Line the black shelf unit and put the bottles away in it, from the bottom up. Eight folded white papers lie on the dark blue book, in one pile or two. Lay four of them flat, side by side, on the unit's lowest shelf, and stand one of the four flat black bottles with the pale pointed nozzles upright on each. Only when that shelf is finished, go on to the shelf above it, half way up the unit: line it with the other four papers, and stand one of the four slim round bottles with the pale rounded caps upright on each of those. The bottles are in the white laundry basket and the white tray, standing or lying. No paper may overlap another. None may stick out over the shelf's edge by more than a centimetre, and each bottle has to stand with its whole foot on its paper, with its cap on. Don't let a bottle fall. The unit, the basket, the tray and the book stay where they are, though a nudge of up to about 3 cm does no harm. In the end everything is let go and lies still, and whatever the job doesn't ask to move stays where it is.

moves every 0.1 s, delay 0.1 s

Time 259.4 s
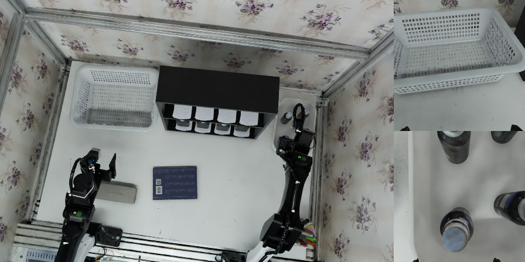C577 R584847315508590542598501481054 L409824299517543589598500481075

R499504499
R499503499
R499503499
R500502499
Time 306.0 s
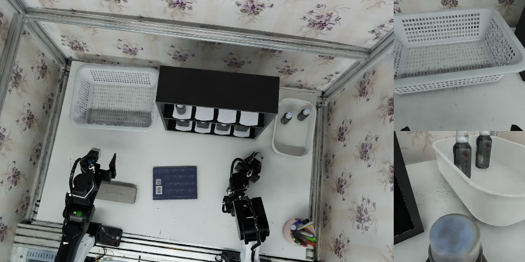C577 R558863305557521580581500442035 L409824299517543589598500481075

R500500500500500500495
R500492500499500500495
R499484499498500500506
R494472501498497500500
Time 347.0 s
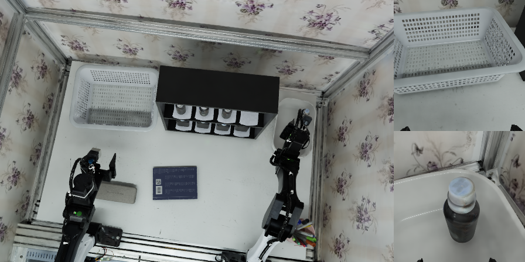C577 R600856338540551576589499454048 L409824299517543589598500481074

R506494503502503501500
R505494503501503501500
R504494503501503501500
R504496502
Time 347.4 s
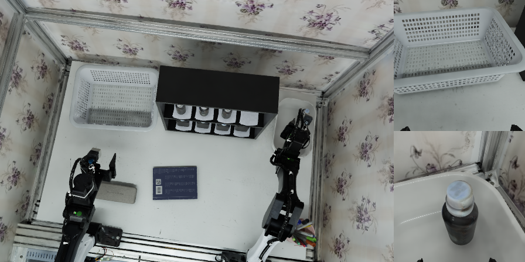C577 R601855339541550576588500453048 L409824299517543589598500481074

R503500499
R501503498
R500503499
hold
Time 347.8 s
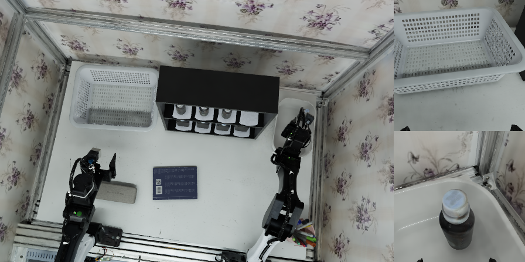C577 R602854339542550575587500451048 L409824299517543589598500481074

hold
hold
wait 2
R502503505
R505507510
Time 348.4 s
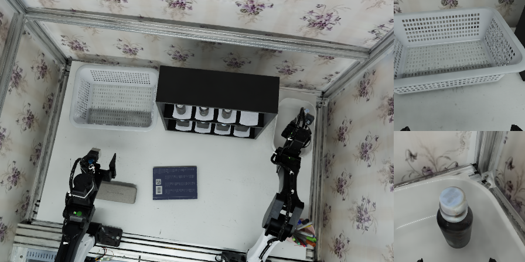C577 R602855339543551575587500450048 L409824299517543589598500481074

R509513518
R511518522499499500500
R511517521
R509515518
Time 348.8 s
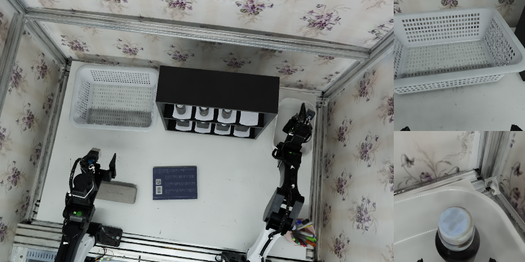C577 R605858346543550575587500450048 L409824299517543589598500481074

R506511513
R504508511
R501504506
R499502503500498500500
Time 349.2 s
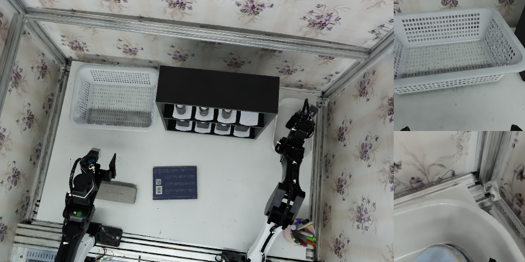C577 R609861350544550574586500449048 L409824299517543589598500481074

R497501501500498500495
R497501501500498499495
R497501501500498499491
R497501501500498499491
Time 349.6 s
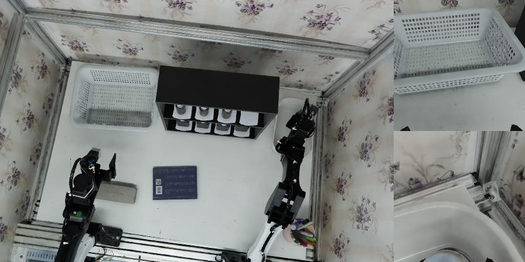C577 R609862350544550574586500449042 L409824299517543589598500481074

R497501501500498499491
R498501500500498500491
R498501500500499500491
R498501500500499500495
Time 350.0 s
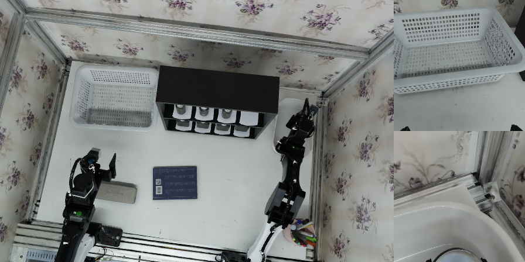C577 R609862350544550575586500449035 L409824299517543589598500481074

R498501500500499500495
R498487500501499500495
R498474500502500500506
R494465497501496501500
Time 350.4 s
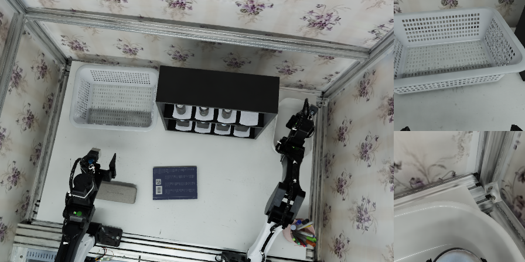C577 R609862350544550575587500450034 L409824299517543589598500481074

R489456494501493501500
R482447487502489500500
R479439482505486499500
R477441477506486498500
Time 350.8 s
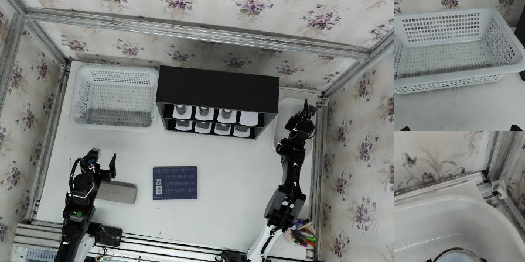C577 R605858347537553577590500456034 L409824299517543589598500481074

R475445477506486498500
R473451477506486498500
R473454476506486498500
R473456475506486498500
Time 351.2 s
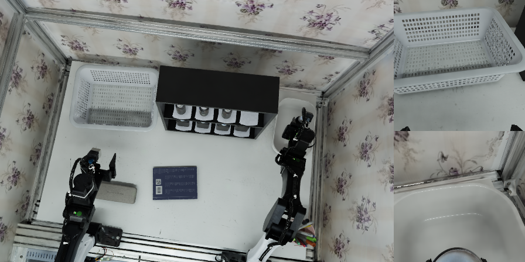C577 R597849338525553581595502469034 L409824299517543589598500481074

R472455475507486498500
R471457475507487498500
R470460474506487499500
R469464474505487499500
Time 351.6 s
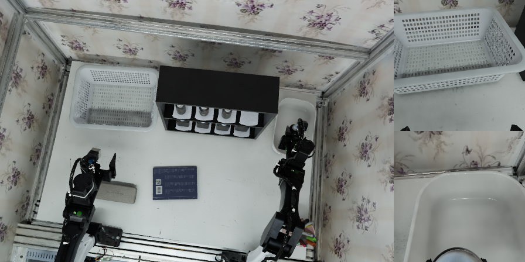C577 R588843329514552584598503482034 L409824299517543589598500481074

R467468473505486499500
R463473473504485499500
R460478473503485499500
R458481477505484499500
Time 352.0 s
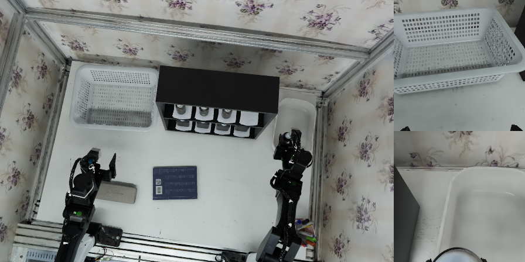C577 R580838320504550586600503494034 L409824299517543589598500481074

R457483479506484498500
R458489483506484498500
R460491487507485498500
R463498492507486498500
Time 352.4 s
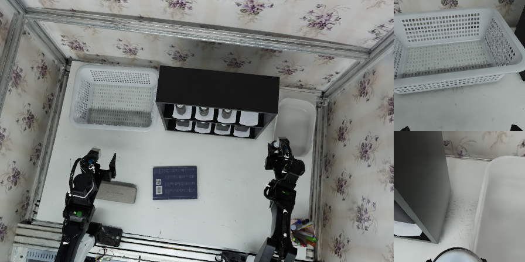C577 R568840312491551586600503508034 L409824299517543589598500481074

R466505494506486498500
R474512498504488498500
R481515500503489499500
R487513502502492499500
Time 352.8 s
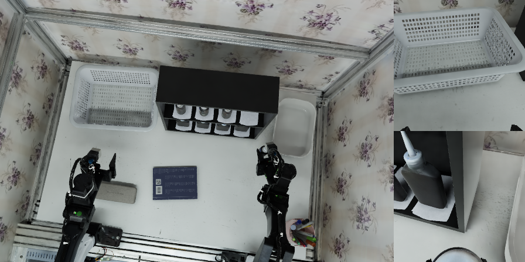C577 R559846308481550585598503520034 L409824299517543589598500481074

R492515502501493499500
R495511503502494499500
R497510503502494499500
R498509502502495499500
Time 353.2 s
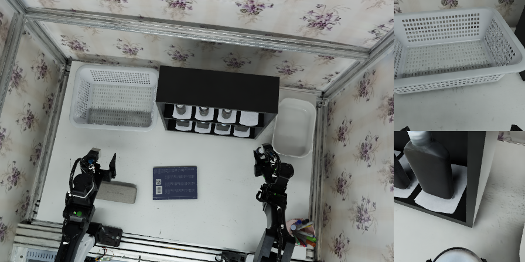C577 R557853308476551583596502526034 L409824299517543589598500481074

R499506502502496499500
R500503502502496499500
R501503502502496499500
R502503502502496500500
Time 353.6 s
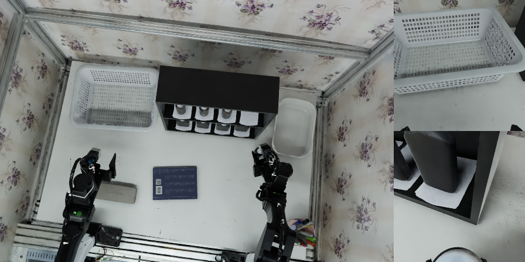C577 R556857309474552581595501530034 L409824299517543589598500481074

R502503503502496500500
R502502503503496500500
R501497504503497499500
R500494504503498500500
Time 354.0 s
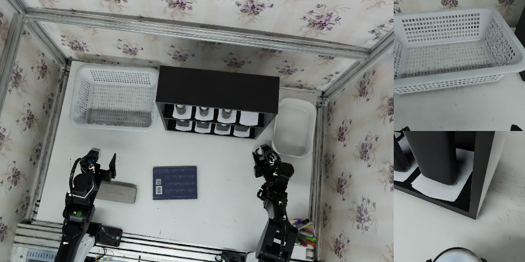C577 R557861308472552581595501532034 L409824299517543589598500481074

R499492504503498500500
R500492503
R500493503
R500493503
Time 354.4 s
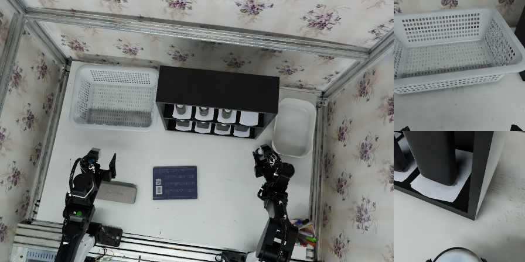C577 R557861309472551581595500533034 L409824299517543589598500481074

R500494503
R500494503
R501495503
R501495502
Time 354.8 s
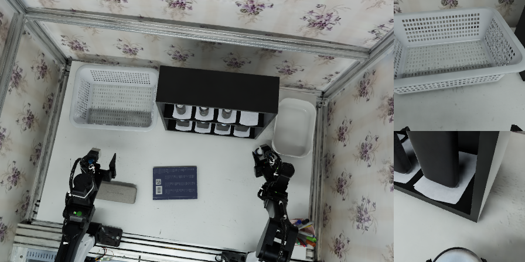C577 R557860309470551581594501534034 L409824299517543589598500481074

R501497501
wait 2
R500503500
R500506500
R500510500
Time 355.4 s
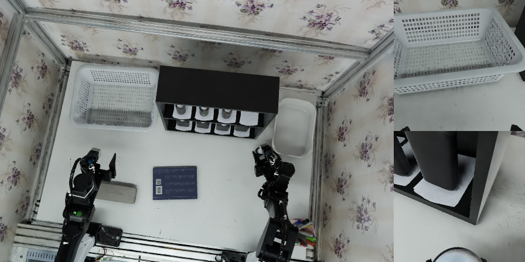C577 R557859309470550582594500534034 L409824299517543589598500481074

R499514499
R499514498
R499511497
R499508497
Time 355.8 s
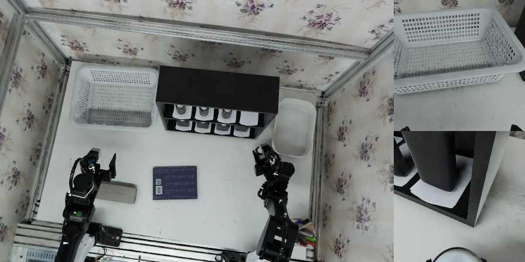C577 R557860310471549582594499534034 L409824299517543589598500481074

R499508496
R499509496
R499509496
R498508496498501500535
R498507496498501500535
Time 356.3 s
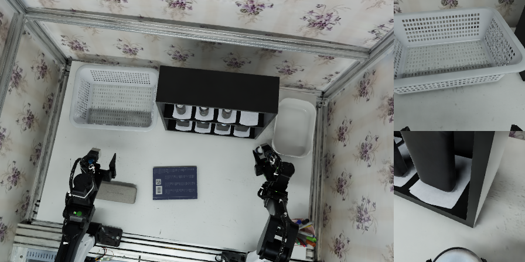C577 R557861310471549582594499534042 L409824299517543589598500481074

R499506497498501500520
R501504498
R502503499
R501503499
R501498501504501500500
R501493504509500501500
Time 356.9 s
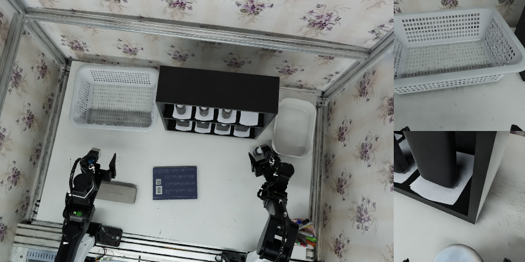C577 R557862310471549582594499534069 L409824299517543589598500481074

R501491504514500502500
R500487506517499503500
R499489504516498504500
R498489504514498504500
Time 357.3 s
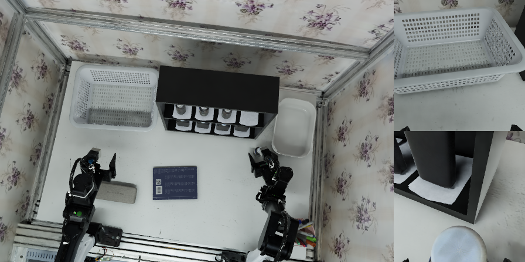C577 R557863309471542586595498533069 L409824299517543589598500481074

R497491502512498504500
R497493501511498505500
R497495501511498506500
R497494501509498505500
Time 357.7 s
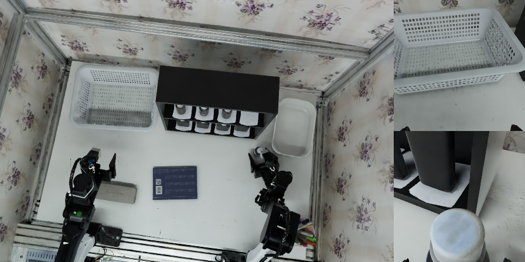C577 R557864309470533590595498532069 L409824299517543589598500481074

R497491502510498504500
R497488503511498503500
R498489502509498502500
R497491501506498502500
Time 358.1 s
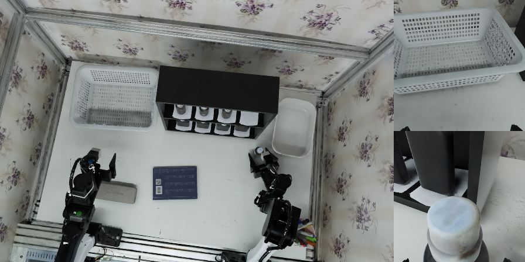C577 R557865310469525592595499532069 L409824299517543589598500481074

R498491501504498501500
R498492501503498501500
R498495501
R498496501
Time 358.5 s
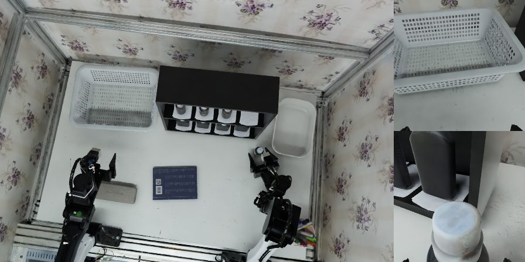C577 R557863310468522592594499533069 L409824299517543589598500481074

R499497501
hold
hold
hold
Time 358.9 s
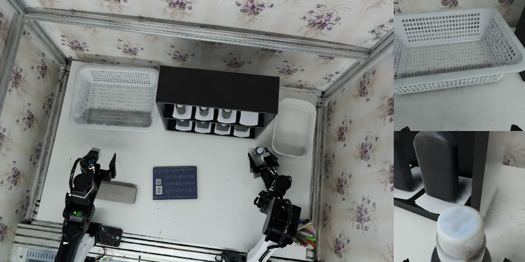C577 R557863310467521592594500534069 L409824299517543589598500481074

hold
R500499501500500500495
R501499501500500500495
R501499501500501500491
R501499501500501500491
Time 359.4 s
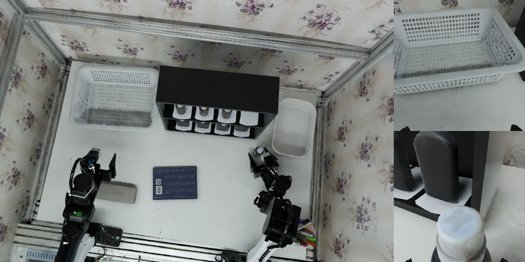C577 R557863310467521592594500534063 L409824299517543589598500481074

R500500500500500500491
R501500500500501500491
R501500500500501500491
R500500500500500500491
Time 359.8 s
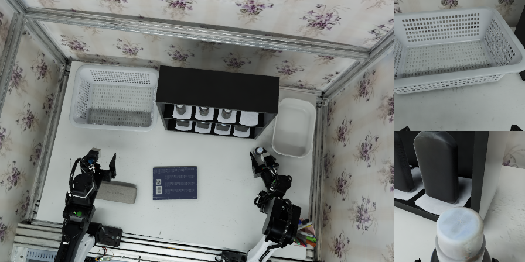C577 R557863310467521592594500534049 L409824299517543589598500481074

R501500500500501500491
R501500500500501500491
R501500500500500500491
R501500500500500499491
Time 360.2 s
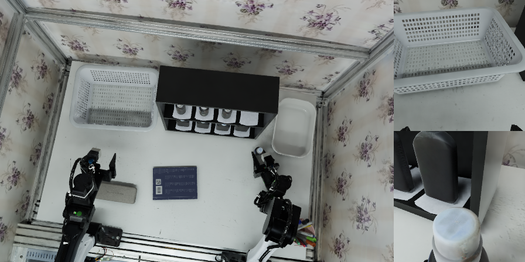C577 R557863310467521592594500534036 L409824299517543589598500481074

R500500500500500499491
R499500500500500499495
R500500500500500500495
R501491500499501500495
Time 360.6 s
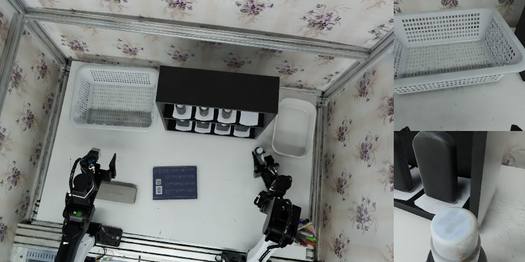C577 R557863310467521592594500534035 L409824299517543589598500481074

R501483499498501500506
R499471500498504500500
R496461501499507499500
R491460499498509500500
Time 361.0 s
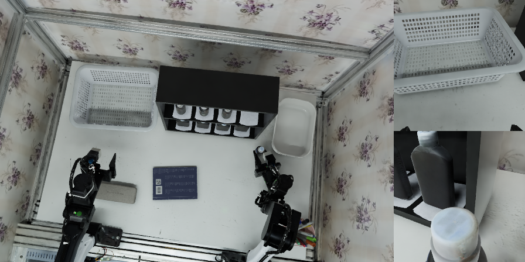C577 R558856310470521593595499531035 L409824299517543589598500481074

R486464498496510502500
R486468498496510502500
R488469498496511502500
R491470499497511502500
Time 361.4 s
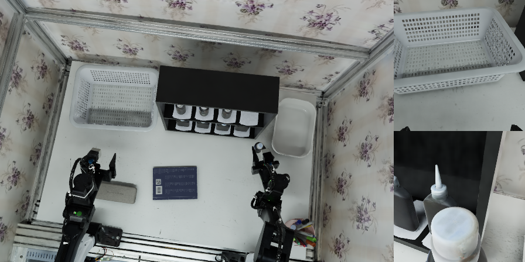C577 R553841311477519595597497524035 L409824299517543589598500481074

R492467500498510502500
R493465501498511502500
R493461502499511502500
R491458500499512502500
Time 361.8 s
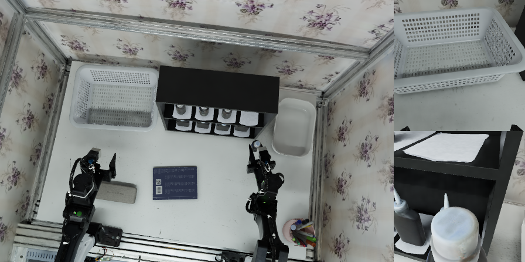C577 R549831311484521597599498517035 L409824299517543589598500481074

R491457499499512502500
R490457497499513502500
R491458497499513502500
R491461497499513502500
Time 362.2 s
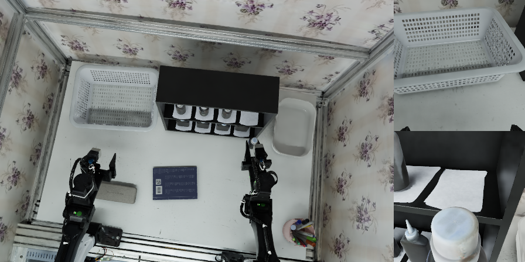C577 R544817311493519598600498508035 L409824299517543589598500481074

R491465497499512502500
R492471499498512502500
R494474500498512502500
R499482502499509501500
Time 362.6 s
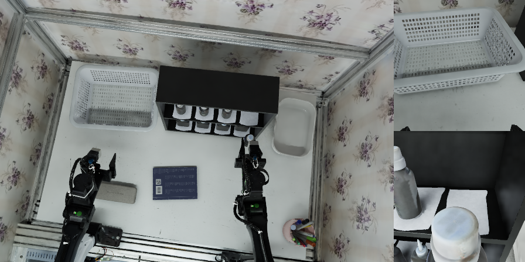C577 R539807311501521598600499499035 L409824299517543589598500481074

R504490504500507501500
R506497506500505501500
R504499509500503501500
R503498511
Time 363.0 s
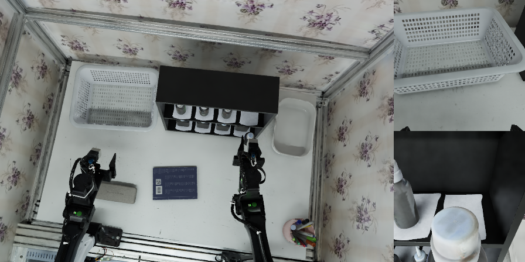C577 R539805312507522597600499493035 L409824299517543589598500481074

R502495508
R501493505
R501491504503501501500
R501491504503501501500
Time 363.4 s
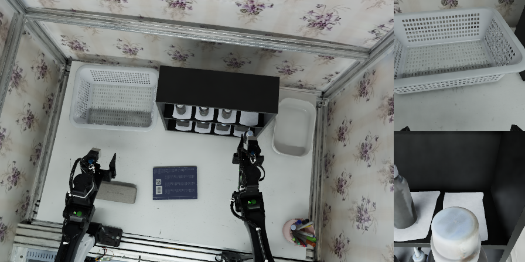C577 R539806314507523597600498493035 L409824299517543589598500481074

R501491503503501501500
R500490503503501501500
R501491503
R501494502
R501497501
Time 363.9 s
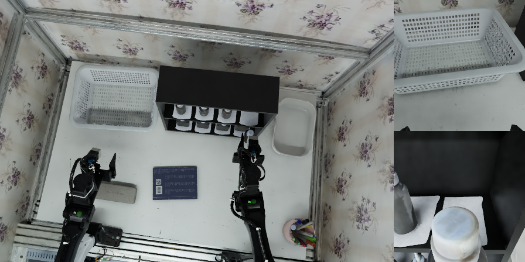C577 R539804314507522597600499493035 L409824299517543589598500481074

hold
hold
R501498507
R501497512
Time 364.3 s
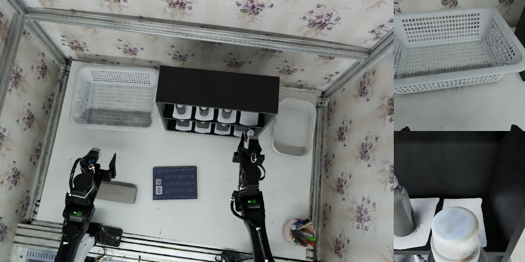C577 R539804315508521597600500492035 L409824299517543589598500481074

R502498521
R503498526
R504499529
R503500527
